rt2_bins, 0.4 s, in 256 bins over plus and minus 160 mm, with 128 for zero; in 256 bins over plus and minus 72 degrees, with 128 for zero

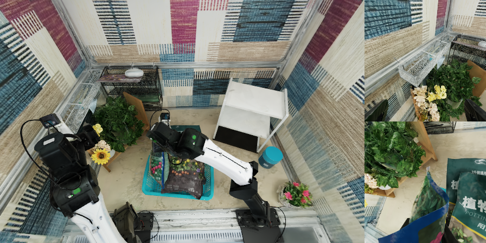R 260 153 329, 60 42 -68, 26 -91 -33, 33. L 210 428 475, 83 52 -21, 53 -85 0, 94. Camera -98 60 895, 63 -1 -78, -3 -100 -1

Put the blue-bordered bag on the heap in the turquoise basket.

0 149 138 77 123 143 133 255 128 128 128 128 128 128 0
